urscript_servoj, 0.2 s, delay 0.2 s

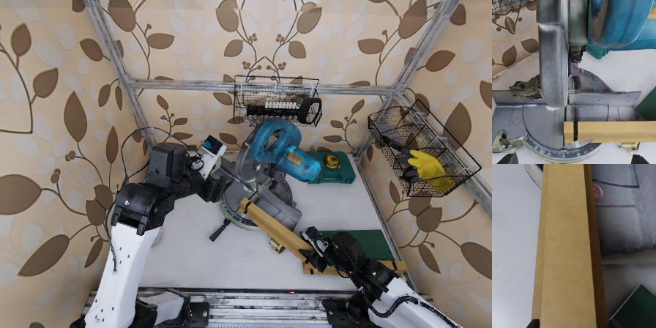R joints 35 38 21 -24 -9 -8, 186 -141 113, 53 56 -64, 73 -68 1, 43. L joints -19 75 112 -71 20 12, 272 152 439, 63 -58 -52, -67 -74 1, 72. Camera -92 96 909, 65 -2 -76, -1 -100 2
servoj([0.6134, 0.6584, 0.3713, -0.4122, -0.1491, -0.1388]) # right
rq_move(138) # right
servoj([-0.3298, 1.3081, 1.9472, -1.2329, 0.3478, 0.2171]) # left
rq_move(62) # left

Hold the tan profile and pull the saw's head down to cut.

servoj([0.6141, 0.6584, 0.3713, -0.4128, -0.1576, -0.1425]) # right
rq_move(227) # right
